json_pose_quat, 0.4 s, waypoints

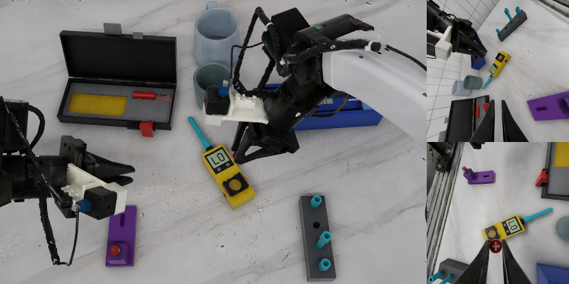R 318 -40 100, -24 57 -79, 97 12 -21, 19. L 268 137 124, 26 -80 -55, -75 19 -63, 10. Camera 10 -4 703, 47 1 -88, 0 -100 -1
{"right": {"position": [0.318, -0.040, 0.100], "rotation": [0.300, -0.651, -0.685, -0.129], "gripper": 0.019}, "left": {"position": [0.268, 0.137, 0.124], "rotation": [0.094, 0.434, -0.765, 0.466], "gripper": 0.010}}

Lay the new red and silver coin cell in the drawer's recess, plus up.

{"right": {"position": [0.300, -0.042, 0.093], "rotation": [0.208, -0.565, -0.795, -0.075], "gripper": 0.013}, "left": {"gripper": 0.009}}
